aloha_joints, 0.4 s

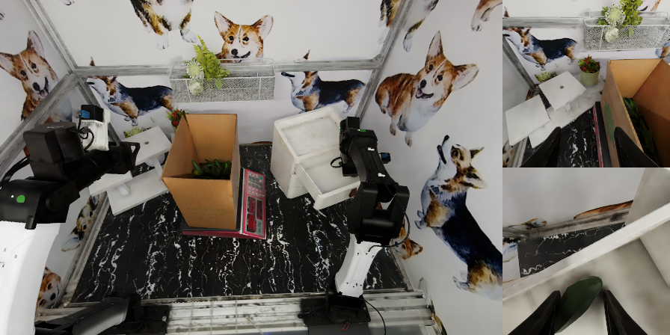R joints -12 111 103 -62 22 86, 428 -448 182, 24 -44 -87, -94 11 -32, 49. L joints -7 66 95 -54 0 -2, 313 260 443, 90 -11 -41, -11 -99 3, 59. Camera -122 -47 854, 65 -2 -76, -4 -100 -1
[-0.130, 1.152, 1.658, -0.937, -0.008, -0.039, 0.63, -0.203, 1.934, 1.793, -1.076, 0.387, 1.508, 0.52]

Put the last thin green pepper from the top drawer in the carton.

[0.019, 1.080, 1.596, -0.914, 0.008, 0.000, 0.64, -0.189, 1.931, 1.772, -1.067, 0.377, 1.528, 0.40]
